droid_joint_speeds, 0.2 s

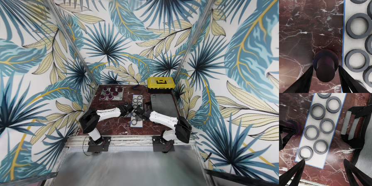R joints 55 78 52 -45 15 37, 201 -96 97, 37 10 -92, 26 -97 0, 93. L joints -51 99 59 -35 -18 -48, 255 68 36, 37 0 -93, -3 -100 -1, 60. Camera -110 -56 888, 62 -2 -79, -2 -100 2

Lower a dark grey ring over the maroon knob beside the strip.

[0.00, 0.00, 0.00, 0.00, 0.00, 0.00, 0.00, 0.07, -0.32, 0.18, -0.40, 0.14, 0.07, 0.34]
